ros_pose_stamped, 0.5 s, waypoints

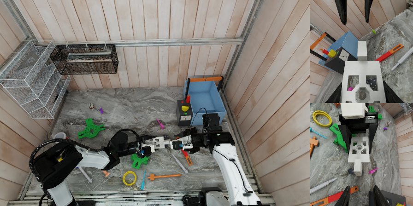R 236 -186 197, 32 71 -63, 82 12 55, 38. L 259 -85 132, 28 -94 -19, -78 -11 -62, 55. Camera -115 -96 903, 63 1 -78, -2 -100 -3
right_pose: {position: {x: 0.2359, y: -0.1863, z: 0.1975}, orientation: {x: -0.512, y: -0.743, z: -0.425, w: 0.075}}
right_gripper: {position: 0.0375}
left_pose: {position: {x: 0.2590, y: -0.0849, z: 0.1315}, orientation: {x: 0.430, y: -0.642, z: 0.607, w: 0.186}}
left_gripper: {position: 0.0549}

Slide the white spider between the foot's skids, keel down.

right_pose: {position: {x: 0.2382, y: -0.1721, z: 0.1742}, orientation: {x: -0.484, y: -0.744, z: -0.457, w: 0.066}}
right_gripper: {position: 0.0362}
left_pose: {position: {x: 0.2594, y: -0.0848, z: 0.1316}, orientation: {x: 0.430, y: -0.641, z: 0.608, w: 0.185}}
left_gripper: {position: 0.0140}
